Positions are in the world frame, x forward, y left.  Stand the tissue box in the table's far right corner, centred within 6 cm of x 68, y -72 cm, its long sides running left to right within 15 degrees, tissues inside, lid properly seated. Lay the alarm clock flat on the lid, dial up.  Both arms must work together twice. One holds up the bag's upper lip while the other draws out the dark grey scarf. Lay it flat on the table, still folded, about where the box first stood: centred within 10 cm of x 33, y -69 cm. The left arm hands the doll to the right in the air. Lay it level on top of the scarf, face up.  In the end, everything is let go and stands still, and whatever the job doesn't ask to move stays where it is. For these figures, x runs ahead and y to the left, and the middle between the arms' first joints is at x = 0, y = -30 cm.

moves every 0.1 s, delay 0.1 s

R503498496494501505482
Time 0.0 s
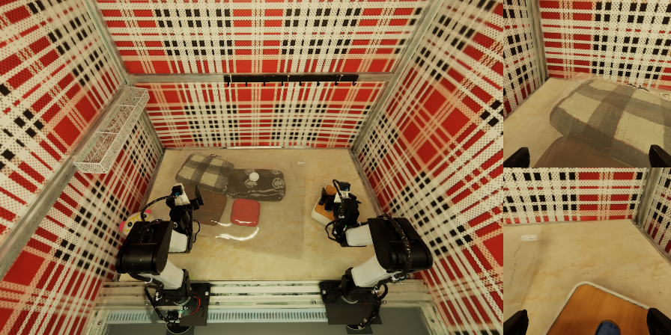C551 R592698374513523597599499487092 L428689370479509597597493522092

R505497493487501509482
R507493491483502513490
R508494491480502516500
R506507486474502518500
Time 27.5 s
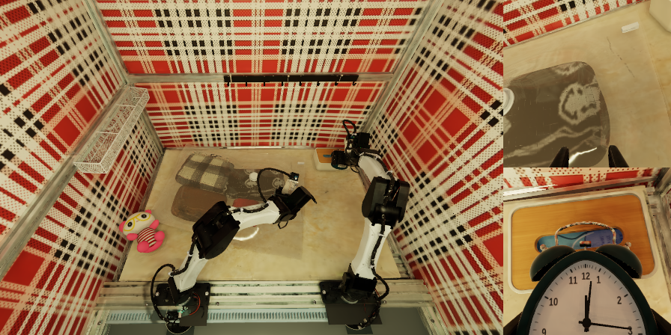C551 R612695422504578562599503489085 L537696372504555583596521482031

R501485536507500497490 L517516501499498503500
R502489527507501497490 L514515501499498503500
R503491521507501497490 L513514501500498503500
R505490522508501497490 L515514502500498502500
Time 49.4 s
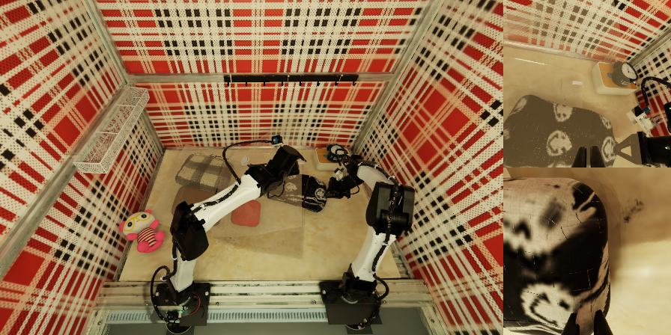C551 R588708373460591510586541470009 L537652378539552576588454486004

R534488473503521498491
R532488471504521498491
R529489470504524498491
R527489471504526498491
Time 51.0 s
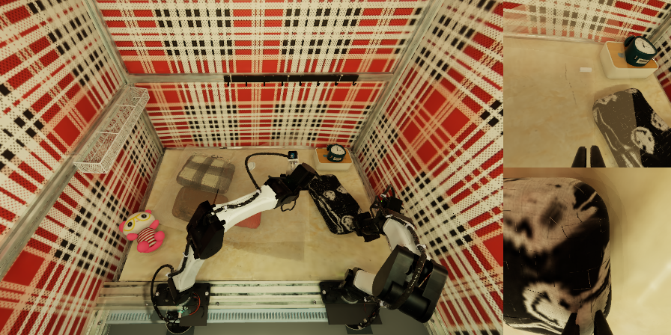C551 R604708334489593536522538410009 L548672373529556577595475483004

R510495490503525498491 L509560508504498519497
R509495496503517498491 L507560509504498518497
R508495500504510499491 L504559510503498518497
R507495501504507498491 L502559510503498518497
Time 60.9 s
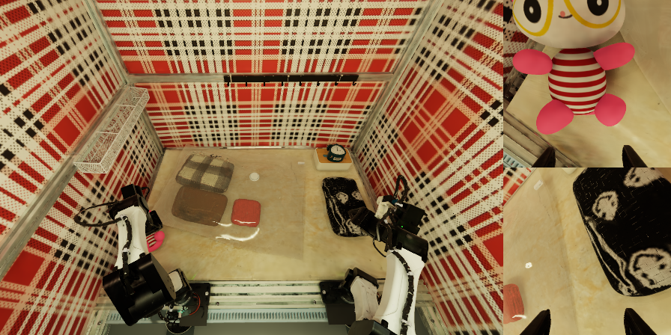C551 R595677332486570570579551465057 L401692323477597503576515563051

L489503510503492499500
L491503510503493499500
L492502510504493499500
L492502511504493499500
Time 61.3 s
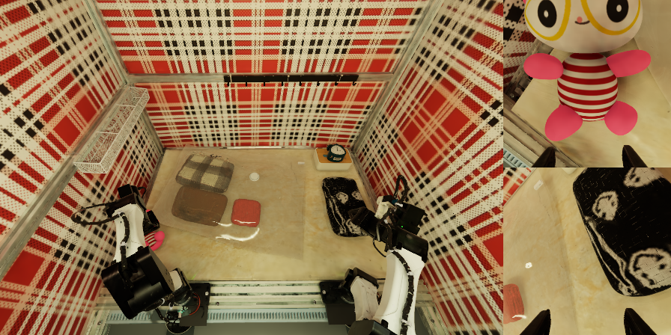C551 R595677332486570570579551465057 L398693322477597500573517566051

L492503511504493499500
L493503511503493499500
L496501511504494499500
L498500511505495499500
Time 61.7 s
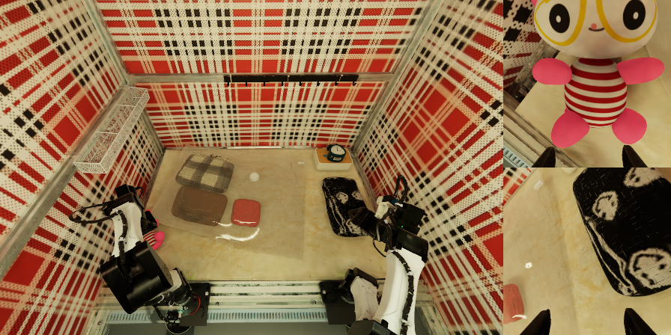C551 R595677332486570570579551465057 L395694322477597498571519568052

L500500511505496499500
L501500511505496499500
L501500511505496499500
L501500511505496499500
L502500510505496499500
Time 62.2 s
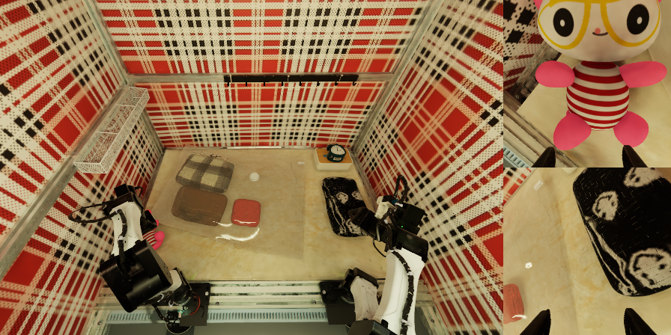C551 R595677332486570570579551465057 L394694323476597498570519569052

L503500508504497498500
L503500505503498498500
L503500504
L502501502
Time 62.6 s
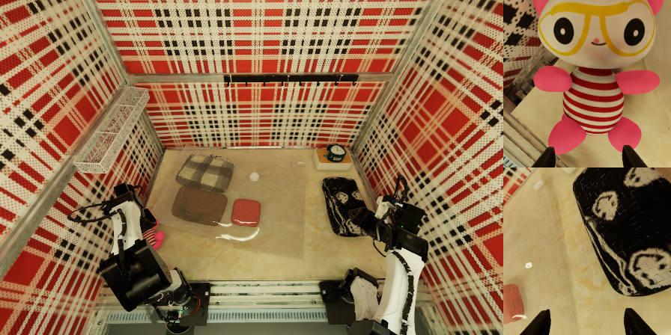C551 R595677332486570570579551465057 L394694324477597501568516572052

hold
hold
hold
hold
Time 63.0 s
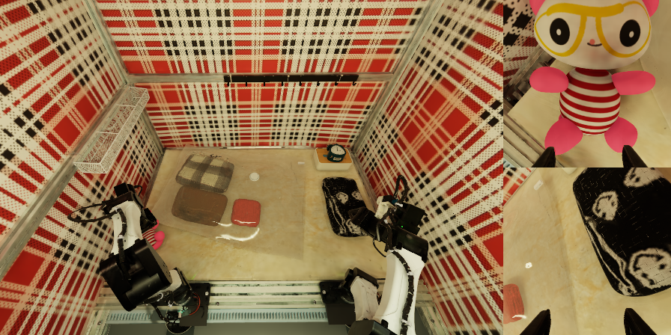C551 R595677332486570570579551465057 L395694325477597501568515572052

L498507500499501500535
L496514500499501500535
L495521500499501500518
L495526498
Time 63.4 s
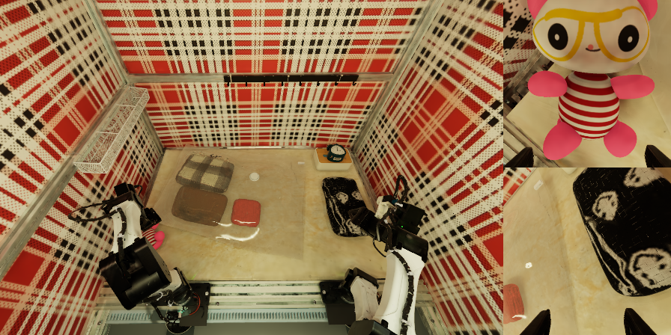C551 R595677332486570570579551465057 L394696326477597502568515572086

L494530497
L492529498
L492526498
L494518499
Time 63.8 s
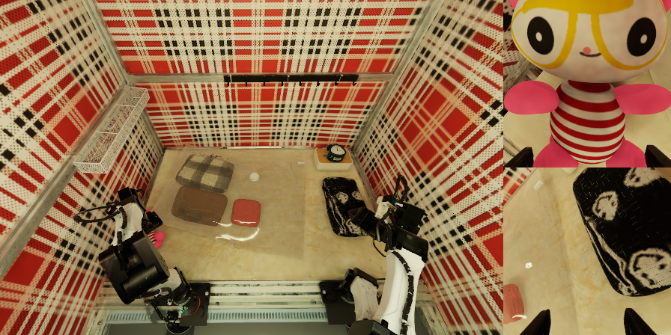C551 R595677332486570570579551465057 L393704326478598500568515571086

L495515498
L495514497
L496516495
L497516495
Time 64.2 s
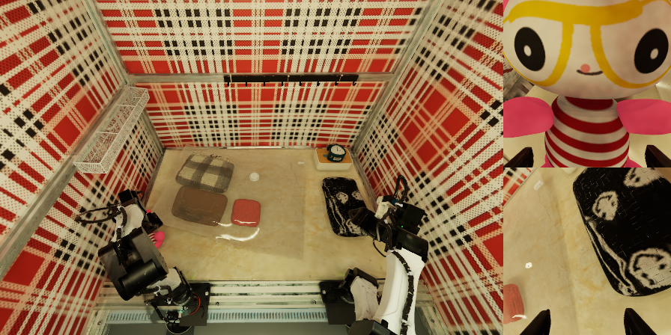C551 R595677332486570570579551465057 L391708327477597502568515571086

L498515495
L498515495
L498515494
L499512493
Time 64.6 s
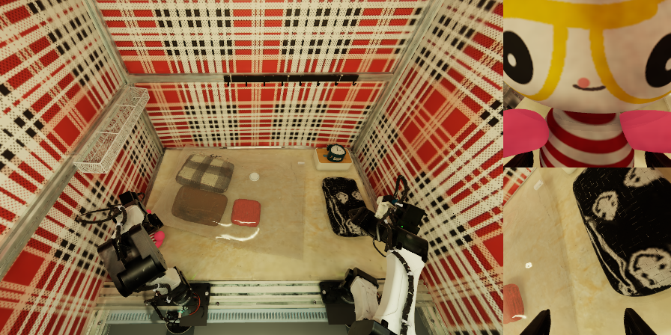C551 R595677332486570570579551465057 L390711327477597502569515571086

L499509494
L499506494
L500506494
L500506493
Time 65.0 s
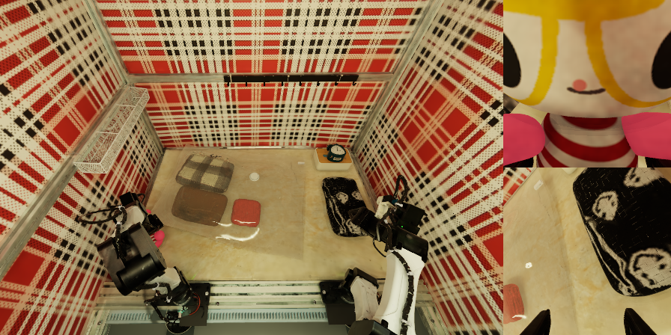C551 R595677332486570570579551465057 L390711328477597502569515571086

L500506493
L500505494
L501503496
L501502497
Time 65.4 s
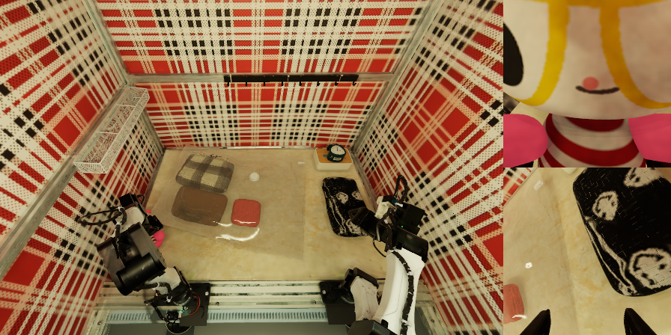C551 R595677332486570570579551465057 L390712327477597502568515571086

L502502497
L501501497
L501501498
hold
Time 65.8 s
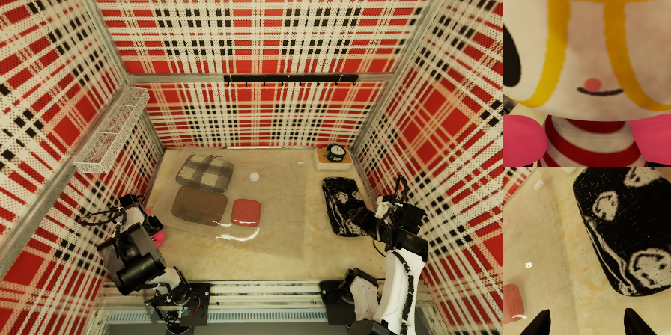C551 R595677332486570570579551465057 L390713326477597501569515571086

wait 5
L501500499500499500460
L501500499500499500460
L500500500500500500460
L500500500501500500460
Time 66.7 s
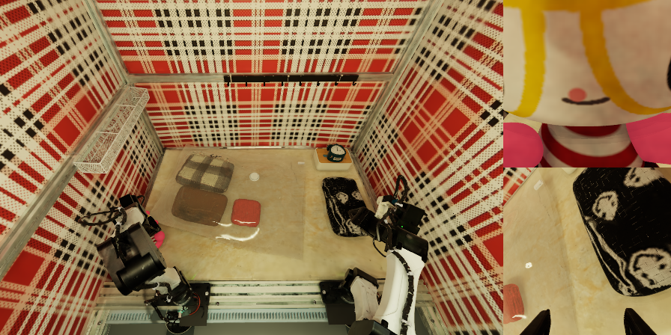C551 R595677332486570570579551465057 L390713326477597501569516571064

L500500501501500500460
L500500501501500500460
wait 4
R492501500503497499500 L502484503
R484501500505495499500 L504470506
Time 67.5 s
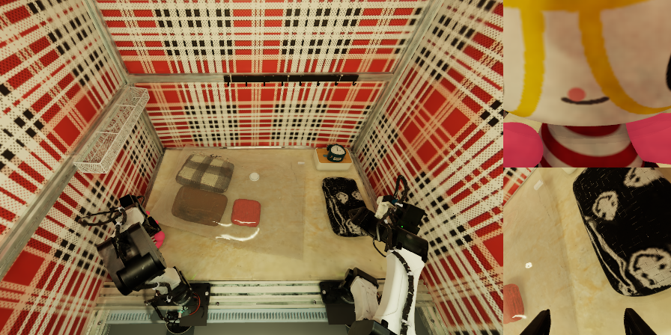C551 R595677332486570570579551465057 L390713326478597501569515571064

R483502499506495498500 L504464508
R482505499506495498500 L504454512502499502490
R483506500506496498500 L506449514503500503490
R487508501505497498500 L506454511502500503490
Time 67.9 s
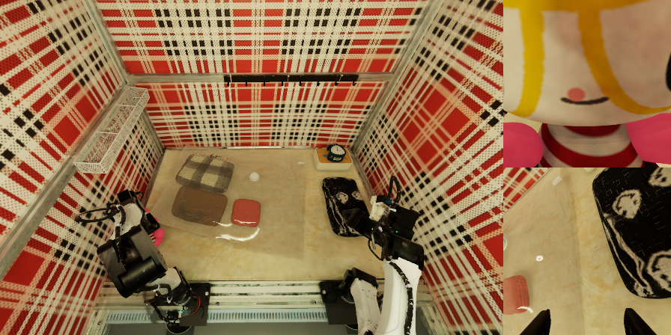C551 R587675331480564574583552478057 L392704327480598499569515571064

R486508501506497498500 L513456508502500502490
R485506502507497497500 L521457505501501502490
R489506502506498497500 L517466503
R489505503507499497500 L521469502502503503490
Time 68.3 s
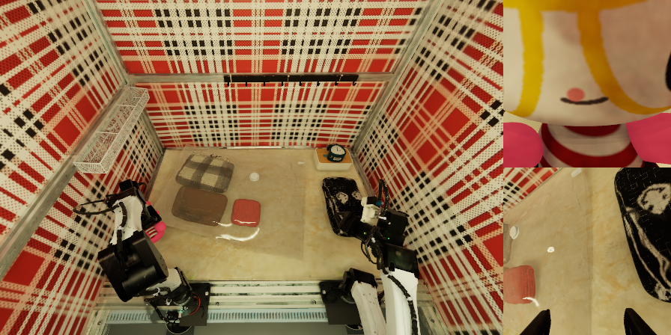C551 R579676330473560575585552489057 L398694329480598500571514569064

R489505504508499496500 L526473500502506503490
R482505504509497496500 L534475500502508503490
R481504505510497496500 L538477501503509504490
R483503507511499496500 L537481500502508504490
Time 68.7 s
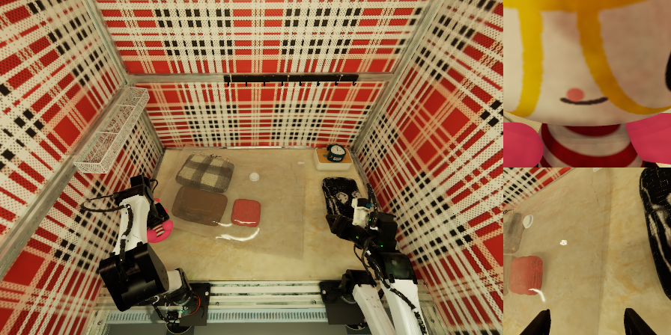C551 R573677330468556577586551499057 L407690329481598502576514563064

R485502507512500496500 L537485498501507504490
R485501508513501497500 L536489498501506503490
R486500509513501497500 L536490499501505503490
R485499510513501497500 L536491501502504503490
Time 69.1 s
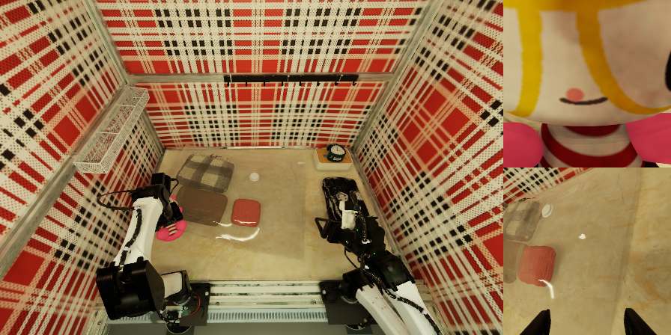C551 R562679328459549577587548516057 L423687329481598505584513552064

R485498511514501497500 L536491504502503503490
R483498511514500498500 L535491507503502503490
R483498511514500498500 L535491509503502503490
R482498511514500498500 L535490514504502503490
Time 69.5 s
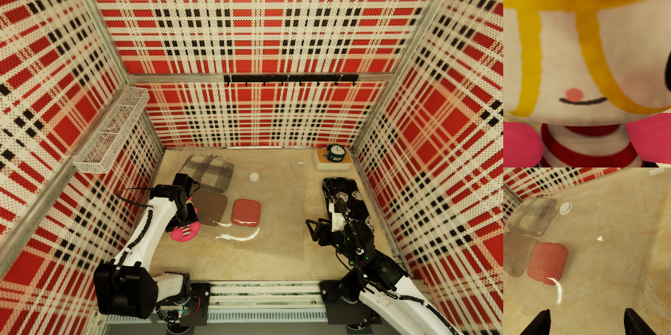C551 R554679328454542578586543528057 L437687329482598505589514544064

R480499510514499498500 L536489517505502502490
R479498510514499497500 L536489518506501502490
R479497510515498497500 L536490519506501501490
R479496509515497498500 L536491520505502501490
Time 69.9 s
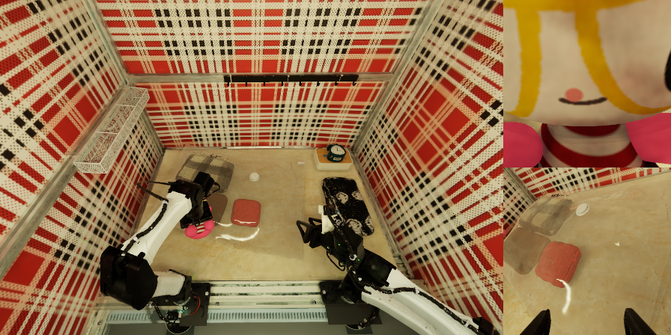C551 R546680328449536578584539537057 L448687332483598506591513539064

R479496508516497498500 L537491521506502501490
R477495507516496498500 L539491522506503501490
R476494507516495498500 L540491521506503500490
R477494507516496499500 L540491522506503500490
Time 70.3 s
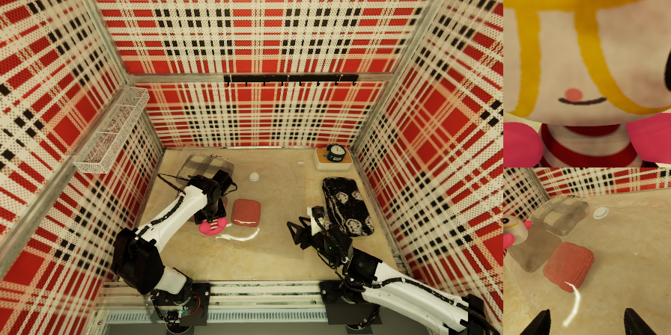C551 R536681329443530576581531549057 L462687336484598507593513533064

R477493506516495500500 L540491522506503500490
R476492504516495500500 L541492521506504499490
R476491504516494500500 L541492521506504499490
R477490503516494500500 L539492519505504499490
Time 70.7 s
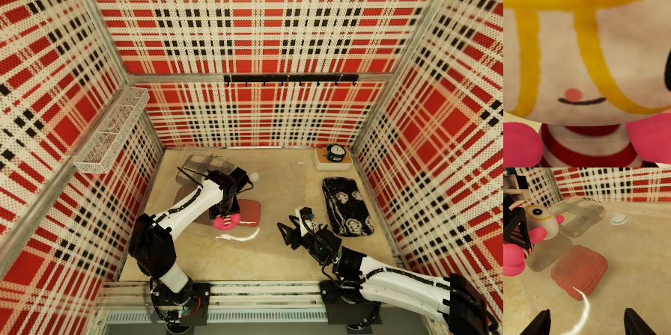C551 R529682330438525574578524558057 L473688340485598509595512529064

R481490503515495501500 L535492518505504499490
R485491501513496501500 L530493515505503500490
R492489501510497503500 L519493510504502500490
R494491500509498502500 L516492509504501500490
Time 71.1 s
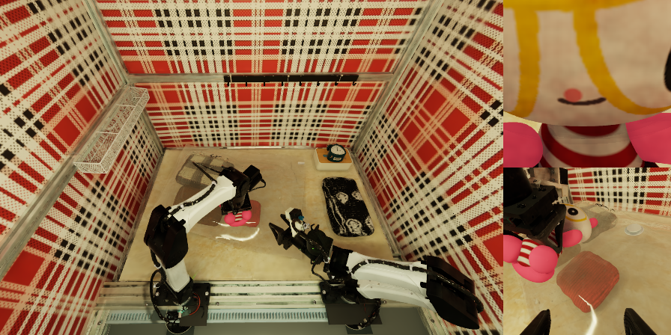C551 R521682331433519572575516565057 L484688344487599511596510525064

R495494500508498501500 L514492509504501500490
R495498500507498500500 L516492509504502500490
R495499500506498500500 L515493508503502501490
R496498500505499500500 L514493507503502501490
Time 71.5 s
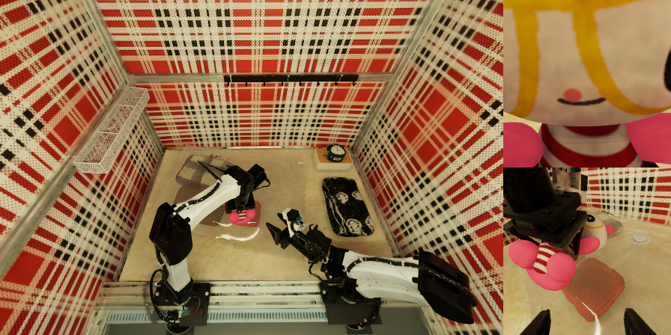C551 R519681331431516571573513568057 L488688346488599512597509524064

R496497500505499500500 L513493507503501501490
R497497500505499500500 L512493506503501500490
R497496500505499501500 L511493506503501500490
R498495500505500501500 L509493505503501501490
